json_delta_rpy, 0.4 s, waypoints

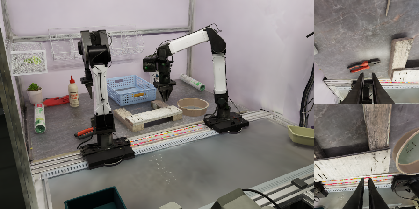R 165 -59 115, -3 -3 -100, -7 -100 3, 11. L 281 274 147, -1 0 -100, -3 -100 0, 20. Camera -931 530 587, 83 -41 -38, -44 -90 0

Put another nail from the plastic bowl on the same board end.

{"right": {"position": {"x": 14.6, "y": -168.3, "z": -20.4}, "rotation": {"roll": 1.5, "pitch": -1.1, "yaw": -6.6}, "grip": 0.11}, "left": {"position": {"x": 0.1, "y": 0.1, "z": -0.2}, "rotation": {"roll": 0.0, "pitch": 0.1, "yaw": 0.0}}}
